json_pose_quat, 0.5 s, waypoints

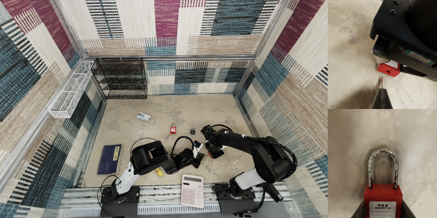R 211 -242 19, 4 -17 -98, -93 -38 3, 39. L 193 -169 35, 34 -86 -38, -77 -49 40, 1. Camera -118 64 884, 63 0 -77, -3 -100 -2
{"right": {"position": [0.211, -0.242, 0.019], "rotation": [0.061, 0.828, -0.554, 0.065], "gripper": 0.039}, "left": {"position": [0.193, -0.169, 0.035], "rotation": [0.407, 0.776, -0.299, 0.378], "gripper": 0.001}}

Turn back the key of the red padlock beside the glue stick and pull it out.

{"right": {"position": [0.216, -0.242, 0.020], "rotation": [0.057, 0.826, -0.555, 0.079], "gripper": 0.025}, "left": {"position": [0.195, -0.174, 0.032], "rotation": [0.407, 0.772, -0.300, 0.385], "gripper": 0.000}}
